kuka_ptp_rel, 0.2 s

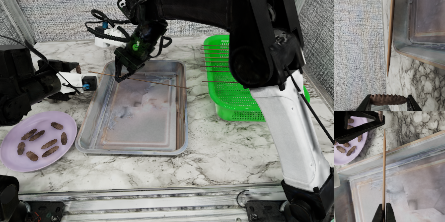R joints 41 130 118 -58 -33 -20, 332 103 130, -12 59 -80, 90 -28 -35, 2. L joints -8 71 21 29 7 89, 357 234 132, 89 -26 -36, -37 3 -93, 41. Camera -124 -39 500, 66 2 -75, 0 -100 -2

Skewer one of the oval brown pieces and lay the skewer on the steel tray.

R: GRIP(0.0)
L: PTP_REL {A1 -1.45, A2 0.44, A3 0.20, A4 0.33, A5 -1.31, A6 -0.51}
L: GRIP(39.7)
